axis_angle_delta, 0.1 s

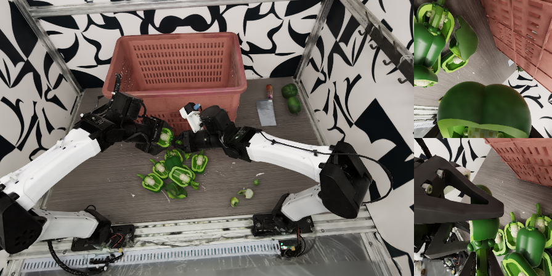R 229 36 224, 28 84 -46, 52 -53 -66, 13. L 254 69 219, 31 -60 -74, 72 -36 59, 65. Camera -186 -45 841, 57 -3 -82, -7 -100 -2

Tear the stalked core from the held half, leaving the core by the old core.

right position: -0.3 0.0 0.1; rotation: 0.68 0.59 0.43 4.2; gripper: 0.0
left position: 0.0 0.0 0.0; gripper: 6.2
